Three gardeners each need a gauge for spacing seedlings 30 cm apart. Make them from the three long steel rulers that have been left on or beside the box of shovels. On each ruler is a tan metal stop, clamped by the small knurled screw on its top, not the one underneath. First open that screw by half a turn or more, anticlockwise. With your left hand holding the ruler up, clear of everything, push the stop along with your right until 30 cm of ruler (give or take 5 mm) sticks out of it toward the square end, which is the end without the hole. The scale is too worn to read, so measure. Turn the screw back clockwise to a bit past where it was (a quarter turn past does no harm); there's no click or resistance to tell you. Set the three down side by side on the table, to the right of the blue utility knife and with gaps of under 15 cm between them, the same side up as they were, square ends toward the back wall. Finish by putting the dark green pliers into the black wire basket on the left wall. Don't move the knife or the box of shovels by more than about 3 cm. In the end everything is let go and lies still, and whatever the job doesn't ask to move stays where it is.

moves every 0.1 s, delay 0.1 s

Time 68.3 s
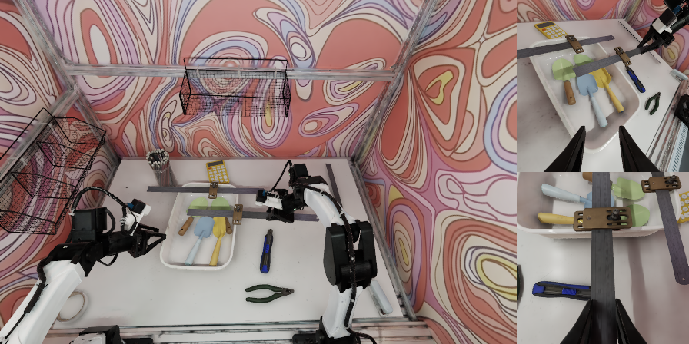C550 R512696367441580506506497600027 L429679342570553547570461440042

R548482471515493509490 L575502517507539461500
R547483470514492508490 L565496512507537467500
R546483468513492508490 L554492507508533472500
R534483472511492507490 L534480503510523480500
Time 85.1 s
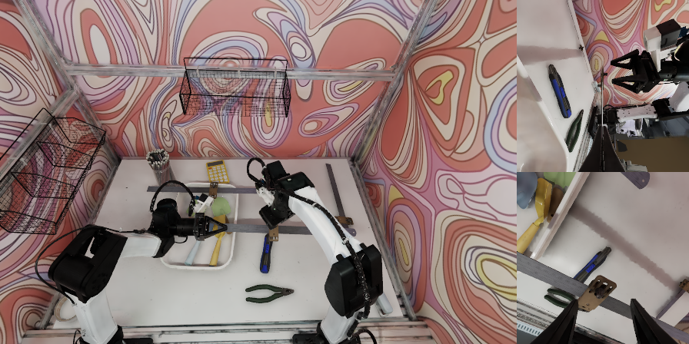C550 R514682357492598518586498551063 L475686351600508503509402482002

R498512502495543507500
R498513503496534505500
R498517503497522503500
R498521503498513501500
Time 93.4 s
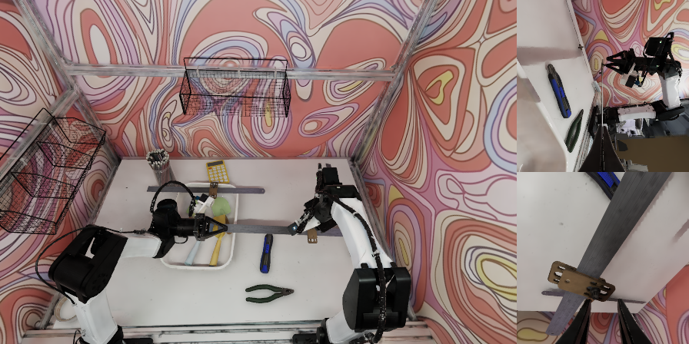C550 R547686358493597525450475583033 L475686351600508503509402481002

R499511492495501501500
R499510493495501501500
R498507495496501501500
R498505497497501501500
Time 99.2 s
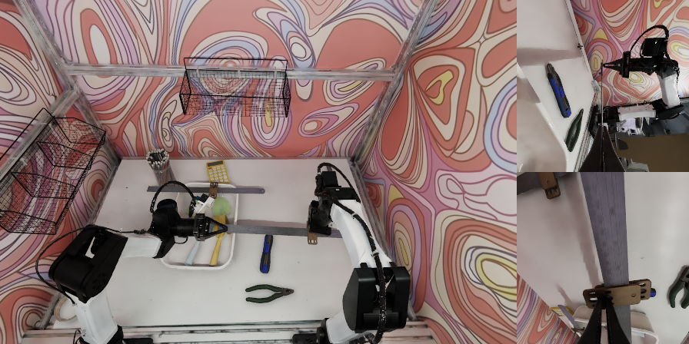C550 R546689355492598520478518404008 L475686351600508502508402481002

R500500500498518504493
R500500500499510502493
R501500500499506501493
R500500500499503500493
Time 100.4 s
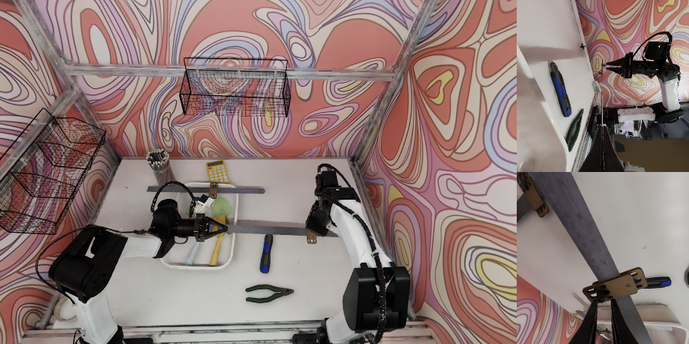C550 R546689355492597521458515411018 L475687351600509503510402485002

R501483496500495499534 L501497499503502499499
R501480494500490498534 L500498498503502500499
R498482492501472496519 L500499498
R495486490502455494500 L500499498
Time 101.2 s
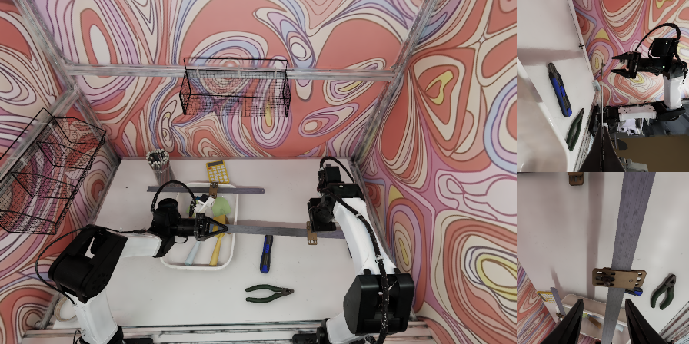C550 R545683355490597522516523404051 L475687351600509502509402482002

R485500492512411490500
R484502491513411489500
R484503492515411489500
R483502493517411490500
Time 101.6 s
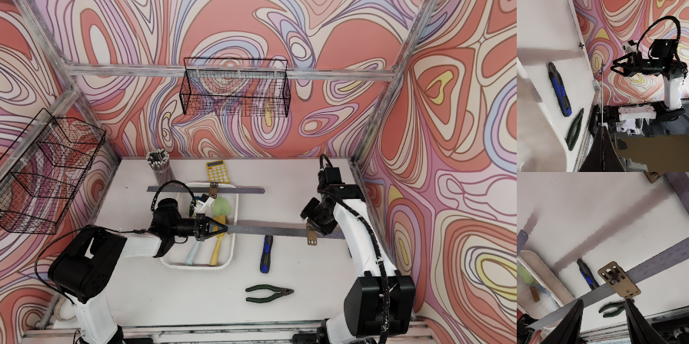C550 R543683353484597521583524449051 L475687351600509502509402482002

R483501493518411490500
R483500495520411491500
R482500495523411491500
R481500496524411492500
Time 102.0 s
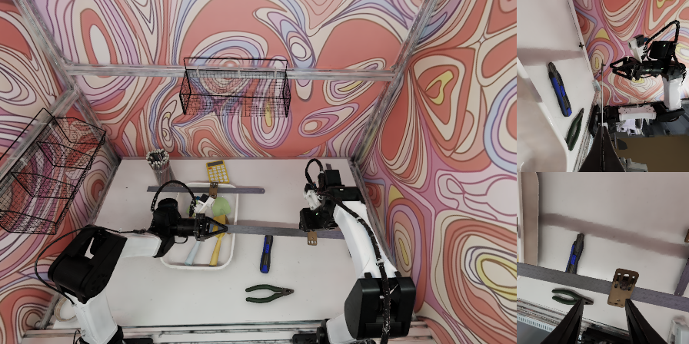C550 R540683352479596519594515530051 L475687351600509502509402482002

R481500496525412492500
R480499497526413493500
R481504497523427495500
R482507497519440497500
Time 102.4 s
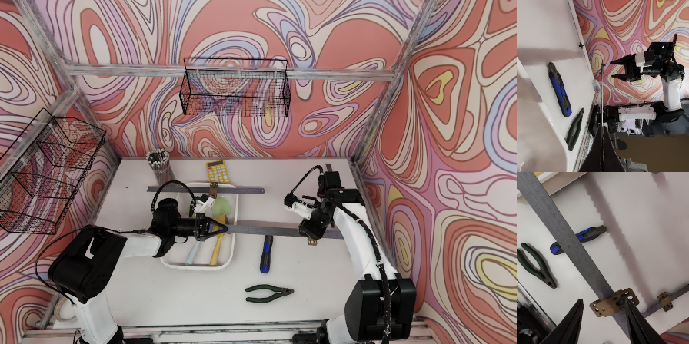C550 R538684351473594520544494589051 L475687351600509502509402482002

R484512499513460500500
R485515502508475502500
R486515502504485504500
R487515502502490504500
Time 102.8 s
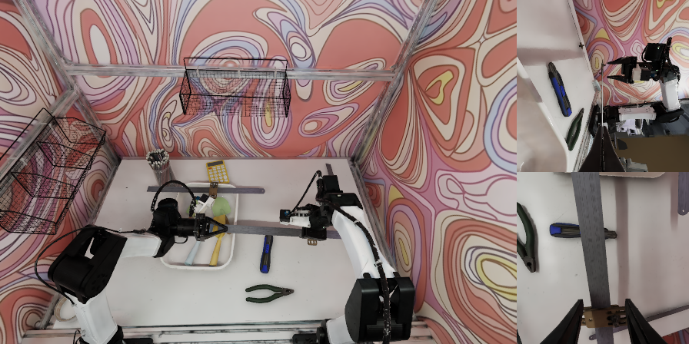C550 R536688351471593521508481598051 L475687351600509502509402482002

R487513502501493505500
R488513500499495505500
R488511499499496505500
R488510498498496505500
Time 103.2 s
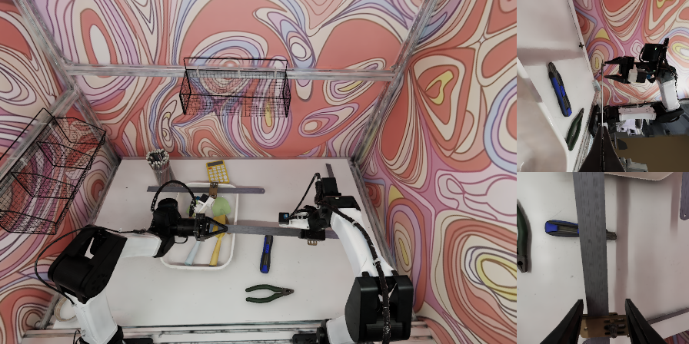C550 R536690352470593522505478598051 L475687351600509502509402482002

R489508497497496505500
R489507497497496505500
R489507497497496505500
R489507497497496505500
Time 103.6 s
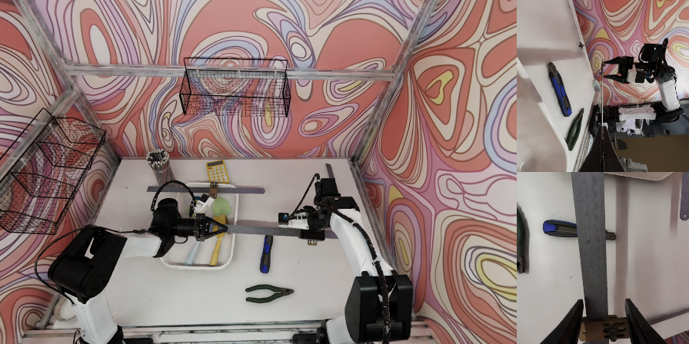C550 R535691352470593522505478597051 L475687351600509502509402482002

R491506496497497504500
R494504497498498503500
R497501498
hold
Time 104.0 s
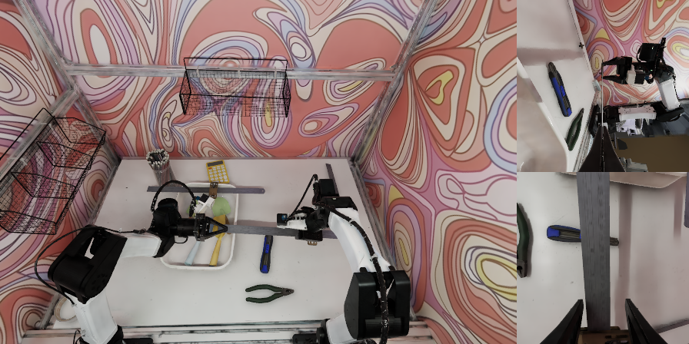C550 R533692352466592520503480598051 L475687351600509502509402482002

hold
hold
hold
R501501499500500500460
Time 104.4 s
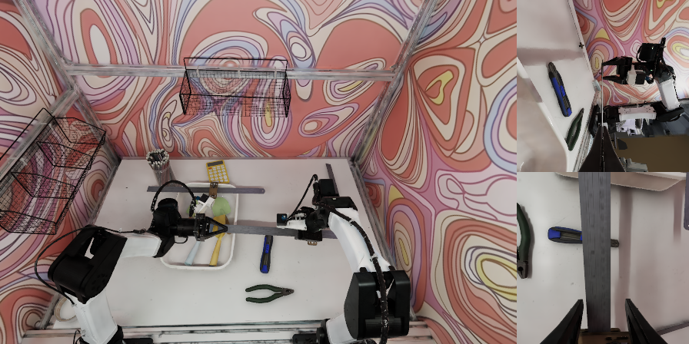C550 R533692352465592520502480598051 L475687351600509502509402482002

R501500499500500500460
R501500500500500500467
R501500501500500499474
R501499502501500499474 L500500499500500499534
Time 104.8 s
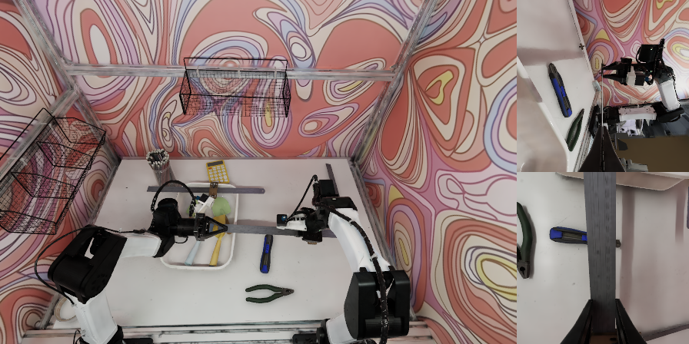C550 R533692351465592519502481598027 L475687351600509502509402482002

R501499502501500499474 L500500499500500499534
R501499502 L492500499499500500522
R501499502 L483503499
L465502498500497503525
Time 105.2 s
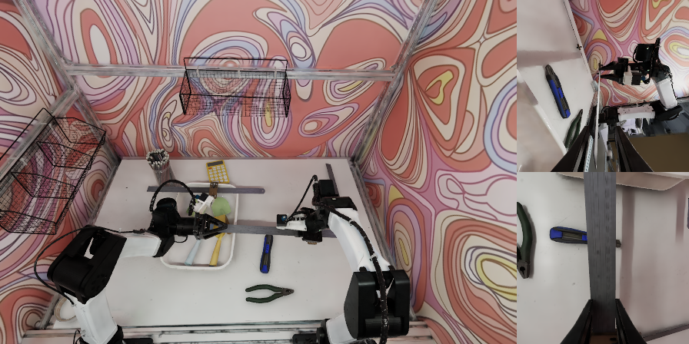C550 R533692351465592519502481598027 L474685351600507502508402480034

L452503495501494504525
R504499505499506500490 L444501488507486510514
R508500510497511501490 L443499484512480516500
R516501520493523502490 L443498481516476524500
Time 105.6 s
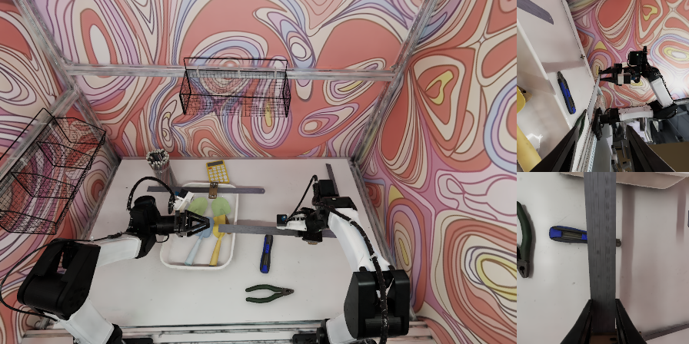C550 R533693351466592518503482598027 L459679351599510514513405472059

R523500529491534503490 L442501483517473530500
R530498536491542504490 L440511485513474537500
R532497536490546504490 L438521484507475542500
R532498536490548505490 L436524483502478547500
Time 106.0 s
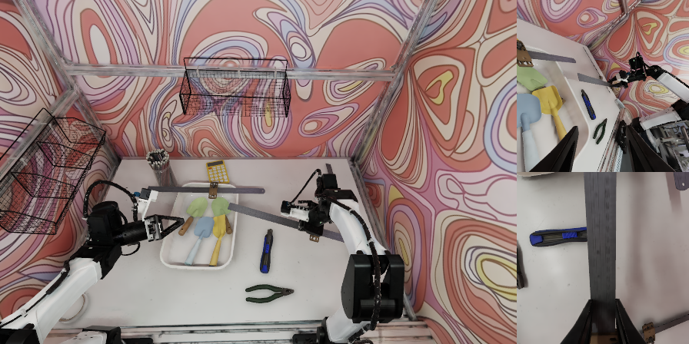C550 R539695359469593519531491595027 L441665346586523545545423454060

R532498536490549505490 L434520482500481551500
R533499536490550505490 L433517478496487554500
R533499536491550505490 L431517475491491556500
R533499535491551506490 L435519474486495553500
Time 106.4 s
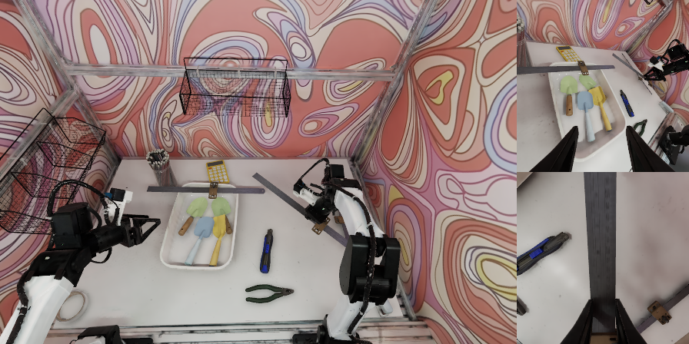C550 R547696371475594523570501572027 L422659343557548566582458460060

R533499533491551506490 L440521472482499550500
R533501532492550506490 L457527475481501537500
R532503531492548506490 L470528479482502526500
R525513526494538505490 L483527482485501515500
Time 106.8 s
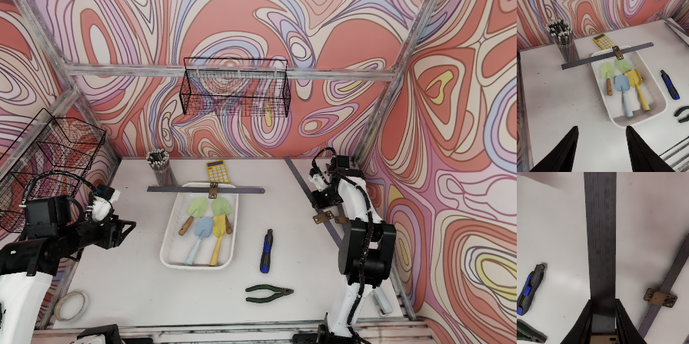C550 R556697382481595524594510532027 L407657339528570566594494466060

R519522523496529504490 L489522488488501509500
R513533519498518502490 L493518491490500505500
R510537522500512500490 L495515494492500503500
R508535521502507499490 L496514495492500503500
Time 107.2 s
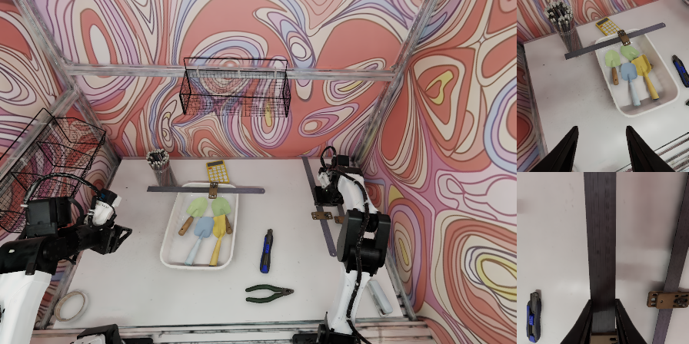C550 R560706388484596522599515507027 L405659336523575562594500465060

R507533518503505499490 L496513495492500502500
R507526512503504499490 L497511496493500502500
R506520509503503499490 L498507497496500501500
R506515507503503499490 L499502498
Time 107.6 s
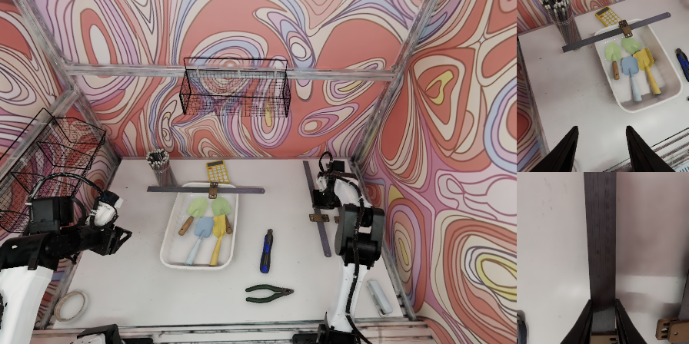C550 R561716392484596522599515503027 L404662335522579557594499465060

R506512506503503499490
R506510505502503499490
R505509505
R505506504
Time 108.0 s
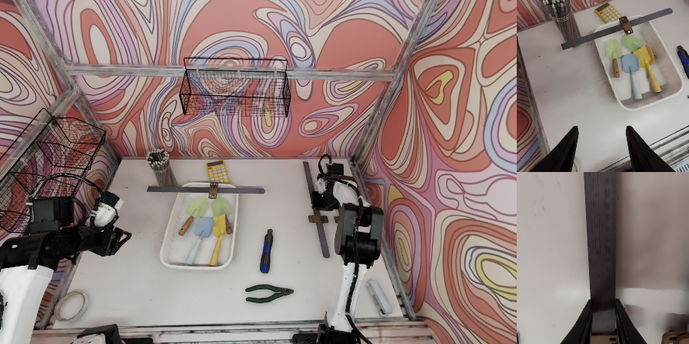C550 R561719392484596524599515503027 L403663335521580556594499465060

R505505503
R505504502
R505504501
R505504501
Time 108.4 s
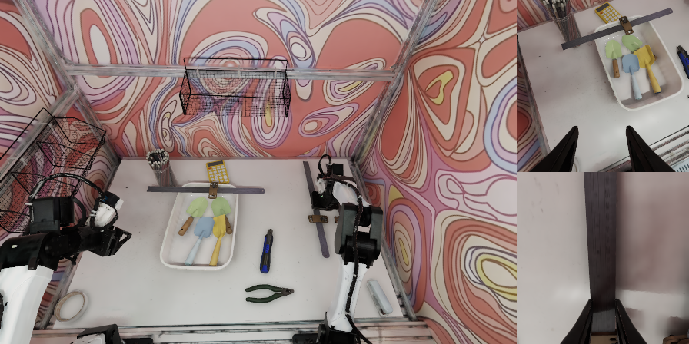C550 R561720393485596525599515503027 L403663335521580556594499465060

R504503501
R503502501
R502501501
hold
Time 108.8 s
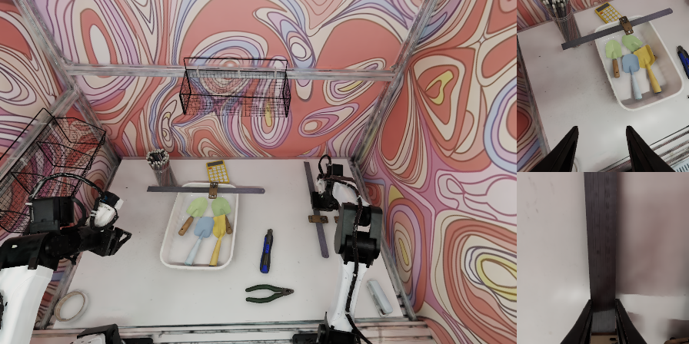C550 R561721393486596525599515502027 L403663335521580556594499465060

hold
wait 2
R501499500500500500522
R500499500500500500522
R500499500500499500519
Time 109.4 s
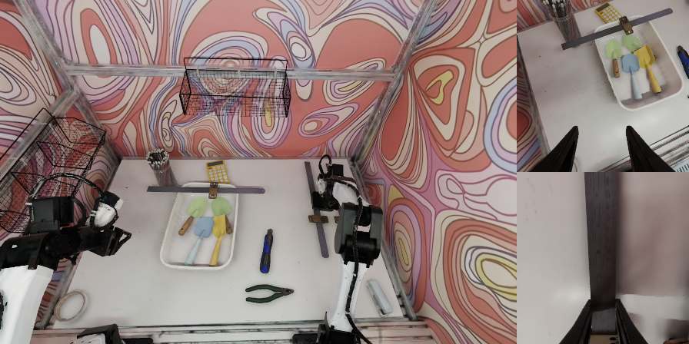C550 R562721393486596525599514501037 L403663335521580556594499465060

R500500499
R500493499
R500486500
R499469497
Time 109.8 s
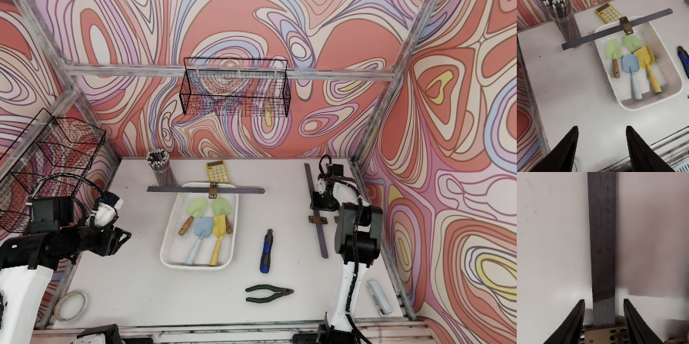C550 R562721393486596525599514501047 L403663335521580556594500465060

R499453496
R498436487
R497422479
R482423477503499497510
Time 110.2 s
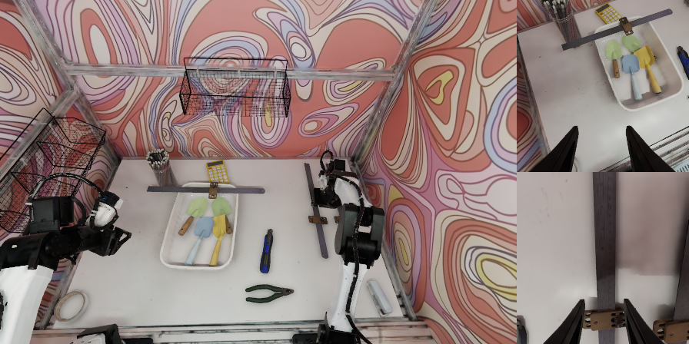C550 R562713392486596523599515501047 L403663335521580556594500465060

R468432479504499494510
R447456485505500491505
R427476490505499489500
R420489493507501489500
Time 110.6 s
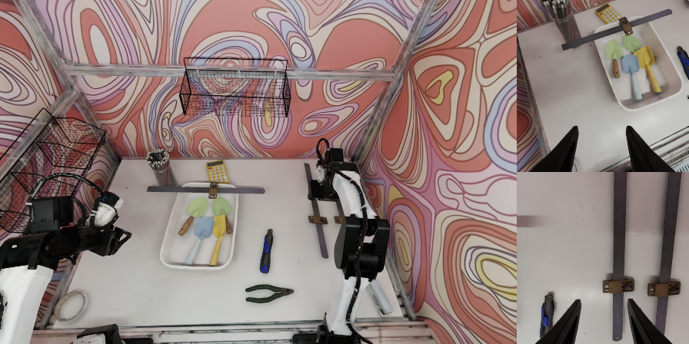C550 R551695388490596528600509503056 L403663335522580556594500465060

R424490498511503489500
R431486503516506490500
R433479507520507491500
R432476509523508494500
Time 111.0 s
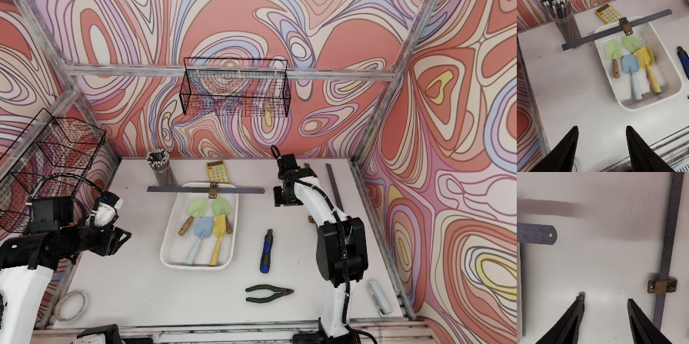C550 R523697384499595532600498509056 L403663335521580556594500465060

R430477510524508496500
R430479510524508499500
R429483512524508500500
R428487514524508503500
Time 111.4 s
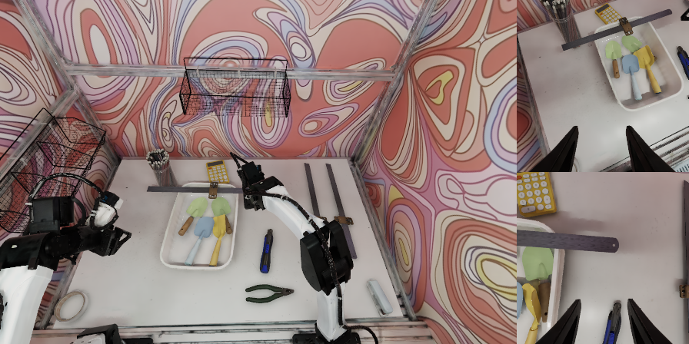C550 R498693383502587550600493507056 L403663335521580556594500465060

R426488515524508505500
R431490513521507506500
R435490513519507506500
R444494512514507505500
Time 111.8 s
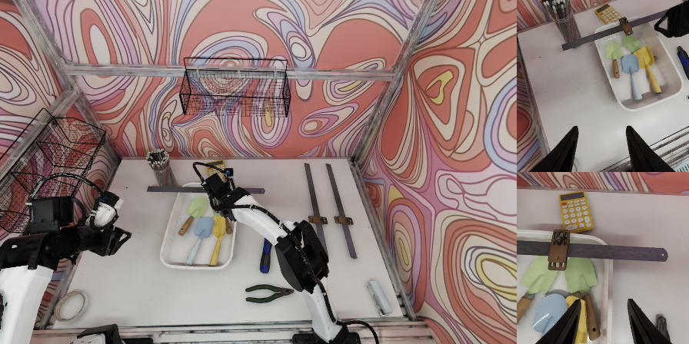C550 R474694384500577564600496504056 L403663335521580556594500465060

R451498510510506503500
R464500506506505501500
R476502501503504499500
R490500498502504498500
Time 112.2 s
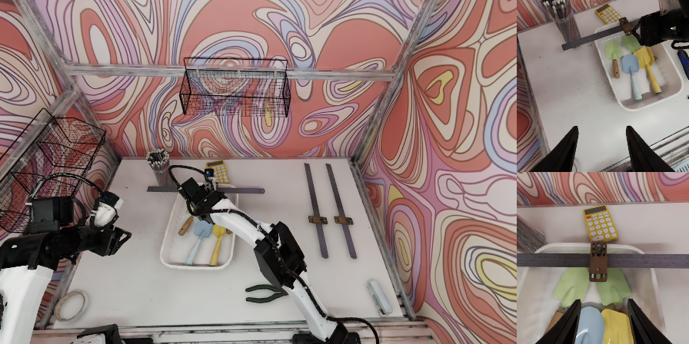C550 R457695387498571570600501502056 L403663335521580556594500465060

R497497498502503498500
R500496498502502498500
R499495499502502498500
R499495499503502499500
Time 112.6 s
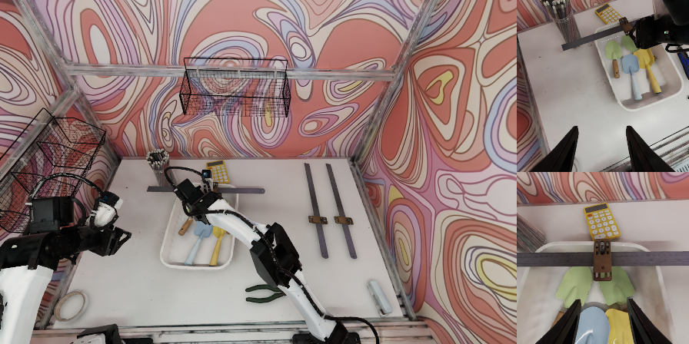C550 R456696387500572570600500500056 L403663335521580556594500465060

R498495499503501499500
R498497499
R498498499
hold
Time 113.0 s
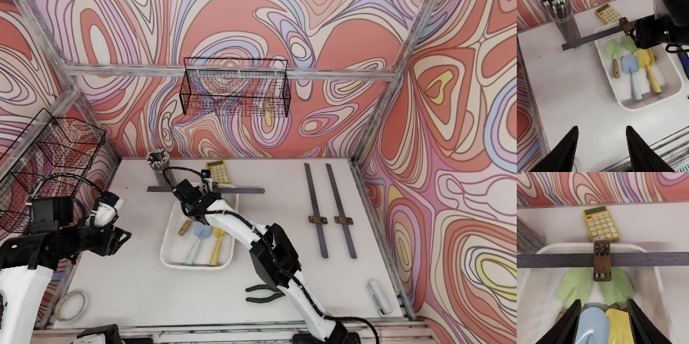C550 R456695387501571571600499499056 L403663335521580556594500465060

hold
hold
hold
R500502503
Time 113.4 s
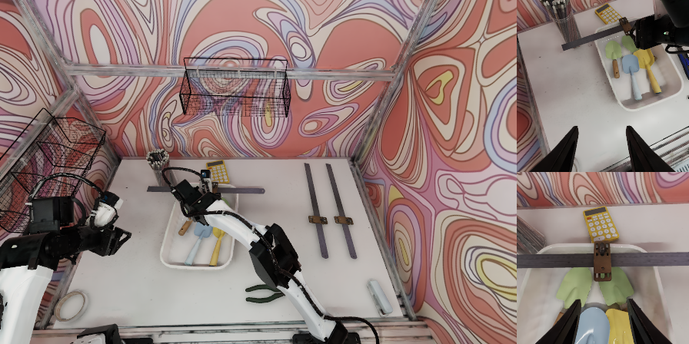C550 R456695387502570571600499499056 L403663335521580556594500465060

R500505505
R500511511
R500518516498499500500
R500522520
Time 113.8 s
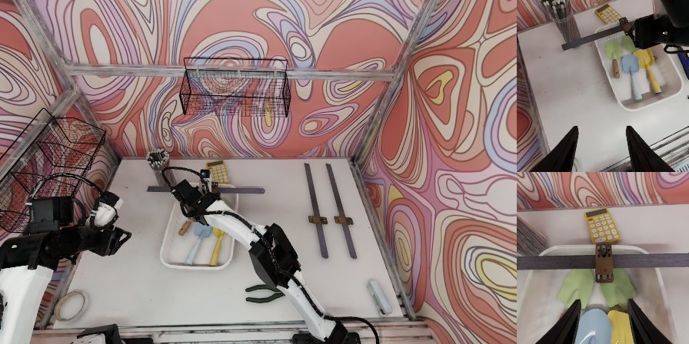C550 R455696387501569572600500499056 L403663335521580556594500465060

R501521521
R502516521
R501512519
R498508516
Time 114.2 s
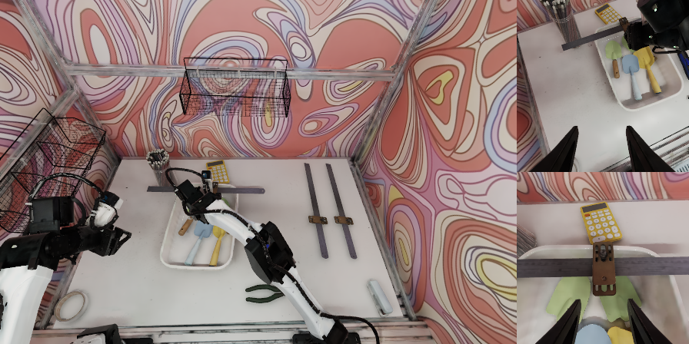C550 R455703392503570571600498498056 L403663335521580556594500465060

R498508513
R498507510
R499506509
R499504507
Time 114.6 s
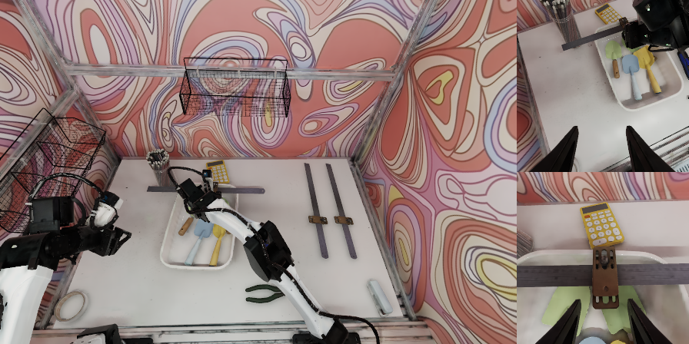C550 R455705395502570571600498499056 L403663335521580556594500465060

R499502506
R499501505
R499501505
R500501505
